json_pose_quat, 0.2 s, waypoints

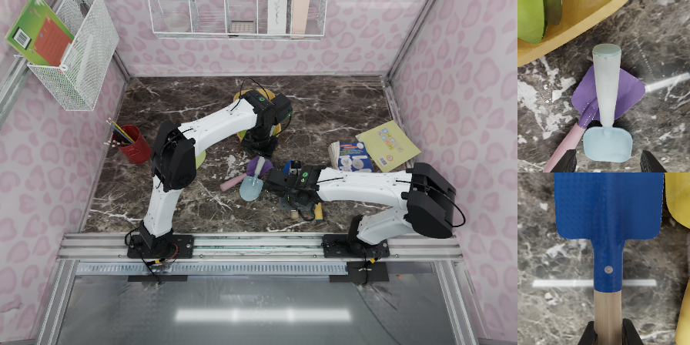R 126 -116 61, 25 -1 -97, -1 -100 0, 18. L 275 -9 105, 2 0 -100, -37 -93 -1, 46. Camera -185 -8 877, 46 0 -89, 0 -100 -1
{"right": {"position": [0.126, -0.116, 0.061], "rotation": [0.003, 0.992, -0.004, 0.125], "gripper": 0.018}, "left": {"position": [0.275, -0.009, 0.105], "rotation": [0.003, -0.982, 0.190, -0.012], "gripper": 0.046}}

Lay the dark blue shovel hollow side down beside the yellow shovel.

{"right": {"position": [0.126, -0.115, 0.057], "rotation": [-0.002, 0.992, -0.005, 0.122], "gripper": 0.000}, "left": {"position": [0.278, -0.009, 0.099], "rotation": [0.001, -0.982, 0.191, -0.013]}}
